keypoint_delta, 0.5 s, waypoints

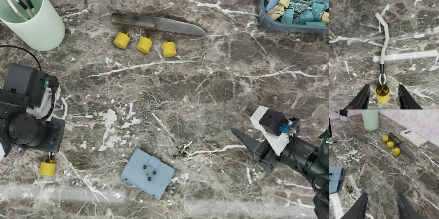R 168 615 72, -69 48 54, 62 0 79, 44. L -235 701 54, 0 100 -1, 98 0 -17, 43. Camera 768, 2 99 16, 100 -2 0

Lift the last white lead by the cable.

R500500500503500504498500497 L497526498492501501507501498
